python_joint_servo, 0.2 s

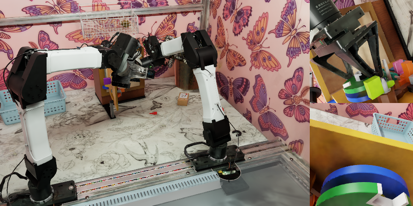R joints 13 116 90 -25 -68 -64, 418 -46 212, 1 96 -27, 97 6 25, 71. L joints -61 94 82 -28 -35 75, 307 -44 265, 80 -27 -53, -44 33 -83, 82. Camera -685 148 715, 82 -26 -51, -30 -95 0
right.servo_j([0.230, 2.025, 1.568, -0.434, -1.195, -1.119])
right.gripper.move(0.071)
left.servo_j([-1.059, 1.642, 1.436, -0.493, -0.605, 1.310])
left.gripper.move(0.082)

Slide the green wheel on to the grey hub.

right.servo_j([0.230, 2.026, 1.568, -0.434, -1.195, -1.115])
right.gripper.move(0.031)
